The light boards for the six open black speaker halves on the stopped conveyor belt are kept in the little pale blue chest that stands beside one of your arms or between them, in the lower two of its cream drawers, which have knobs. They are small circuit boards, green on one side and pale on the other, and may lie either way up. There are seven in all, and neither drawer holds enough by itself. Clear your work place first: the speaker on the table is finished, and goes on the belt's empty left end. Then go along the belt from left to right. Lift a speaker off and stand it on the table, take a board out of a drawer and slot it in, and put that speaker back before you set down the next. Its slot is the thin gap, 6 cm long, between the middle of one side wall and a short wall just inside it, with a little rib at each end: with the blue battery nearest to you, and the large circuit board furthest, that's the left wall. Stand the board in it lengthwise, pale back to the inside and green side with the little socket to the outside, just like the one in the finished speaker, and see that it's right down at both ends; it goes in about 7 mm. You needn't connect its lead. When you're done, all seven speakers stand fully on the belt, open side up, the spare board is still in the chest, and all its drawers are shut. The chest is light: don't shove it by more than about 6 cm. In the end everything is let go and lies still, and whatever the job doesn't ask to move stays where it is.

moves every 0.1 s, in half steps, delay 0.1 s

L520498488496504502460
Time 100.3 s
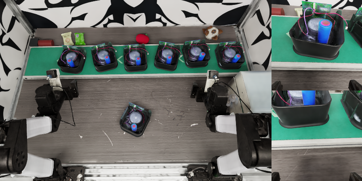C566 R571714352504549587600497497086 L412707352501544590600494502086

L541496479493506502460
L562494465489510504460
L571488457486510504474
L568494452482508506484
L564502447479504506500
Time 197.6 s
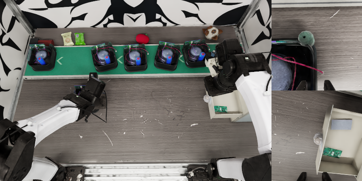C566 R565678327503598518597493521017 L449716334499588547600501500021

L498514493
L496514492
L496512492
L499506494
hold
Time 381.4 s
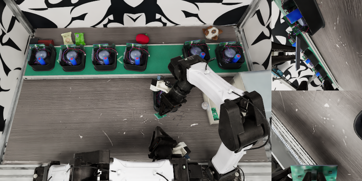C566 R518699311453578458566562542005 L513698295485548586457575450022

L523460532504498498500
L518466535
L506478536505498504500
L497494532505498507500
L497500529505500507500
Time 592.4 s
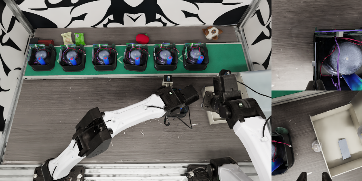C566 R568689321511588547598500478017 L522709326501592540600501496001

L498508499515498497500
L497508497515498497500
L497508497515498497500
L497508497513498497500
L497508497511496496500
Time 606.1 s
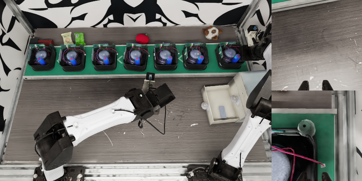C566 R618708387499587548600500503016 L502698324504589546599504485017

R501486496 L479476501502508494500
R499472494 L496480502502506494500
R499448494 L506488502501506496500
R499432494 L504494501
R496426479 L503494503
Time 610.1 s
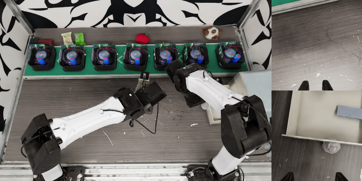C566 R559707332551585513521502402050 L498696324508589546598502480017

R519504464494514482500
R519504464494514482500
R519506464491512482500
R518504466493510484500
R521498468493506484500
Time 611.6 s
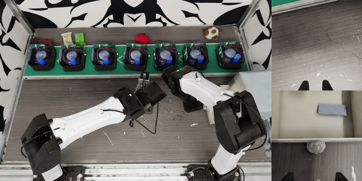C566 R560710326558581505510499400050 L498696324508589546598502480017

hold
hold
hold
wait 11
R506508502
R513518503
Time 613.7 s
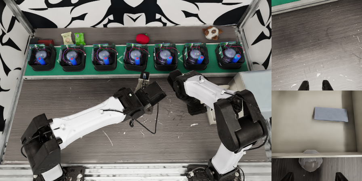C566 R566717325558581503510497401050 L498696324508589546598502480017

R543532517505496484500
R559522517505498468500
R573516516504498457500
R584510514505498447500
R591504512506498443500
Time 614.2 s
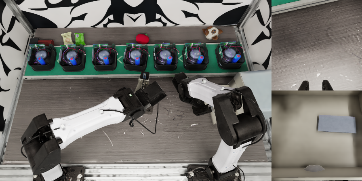C566 R575721327568573506510499401050 L498696324508589546598502480017

R588498513506498443500
R579496513506498445500
R562494512506496455500
R551494511505496465500
R544496510503496474500
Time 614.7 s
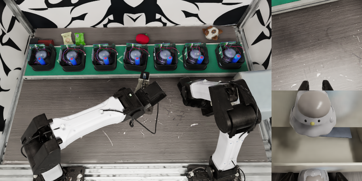C566 R589722328586551508510499401050 L498696324508589546598502480017

R538498508502498478500
R527502504500498484500
R523504503497498487500
R522504502498498490500
R524506502496498492500
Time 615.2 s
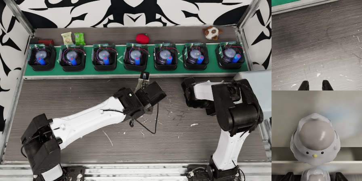C566 R594721329589544510511500401050 L498696324508589546598502480017

R520506501498498493500
R519504502499500494500
R517500504
R513498503
R509498502
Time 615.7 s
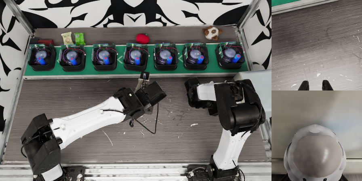C566 R597721329590543509511499401050 L498696324508589546598502480017

R506498502
R504498501
R506498499
R506498499
R506498499
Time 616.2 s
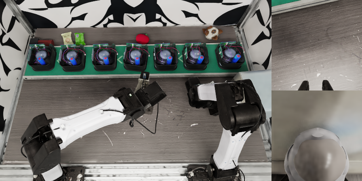C566 R598721330590543509511499401050 L498696324508589546598502480017

R506498499
R506498499
R503500500
hold
hold
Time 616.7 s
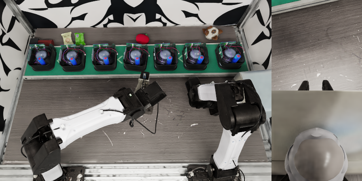C566 R598721330590542510511499401050 L498696324508589546598502480017

hold
hold
R488496498
R477490497
R455474494
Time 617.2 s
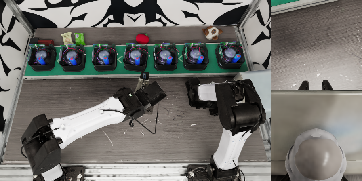C566 R598721330591541509511499401050 L498696324508589546598502480017

R438460493
R439452492
R451452484
R473470476495506503500
R485482477495506506500
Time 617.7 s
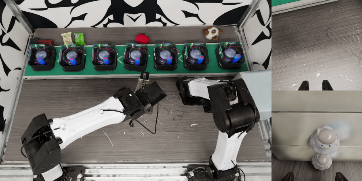C566 R589713331592538512513500401050 L498696324508589546598502480017

R490492481496504507500
R489496488498504509500
R488498490498504509500
R486498491500504510500
R488498495501502508500
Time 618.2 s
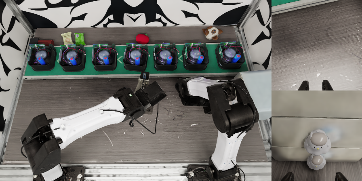C566 R589712329592538510512497401050 L498696324508589546598502480017

R490498500502502507500
R494498501
hold
hold
hold
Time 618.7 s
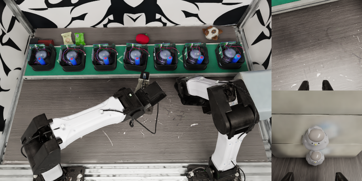C566 R588712328591541509510498401050 L498696324508589546598502480017

hold
hold
hold
hold
hold
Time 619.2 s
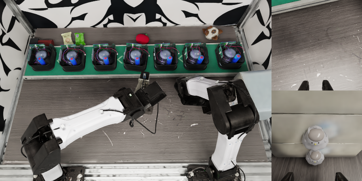C566 R588712328591541509510498401050 L498696324508589546598502480017

hold
hold
hold
hold
hold
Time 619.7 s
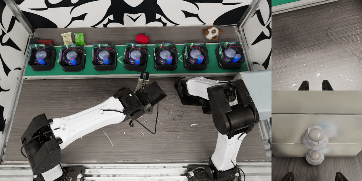C566 R588712328591541509510498401050 L498696324508589546598502480017

hold
hold
hold
hold
hold
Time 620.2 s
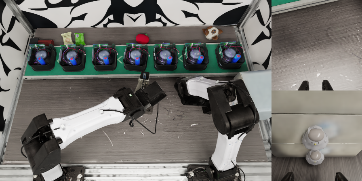C566 R588712328591541509510498401050 L498696324508589546598502480017

done
